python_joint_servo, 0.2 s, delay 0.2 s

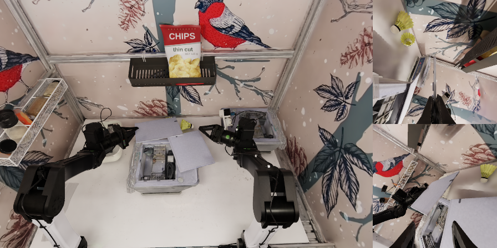R joints -1 94 55 30 -61 48, 427 -168 247, 50 86 -9, 45 -34 -82, 45. L joints -6 104 60 31 44 -96, 476 136 203, 63 -75 -18, 30 2 95, 4. Camera -125 -85 900, 67 -1 -74, -3 -100 -1
right.servo_j([-0.012, 1.648, 0.968, 0.524, -1.064, 0.832])
right.gripper.move(0.045)
left.servo_j([-0.100, 1.807, 1.040, 0.536, 0.760, -1.667])
left.gripper.move(0.004)

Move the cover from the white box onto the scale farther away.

right.servo_j([0.020, 1.658, 0.910, 0.641, -1.169, 0.967])
left.servo_j([-0.115, 1.912, 1.150, 0.704, 1.009, -1.641])
left.gripper.move(0.000)
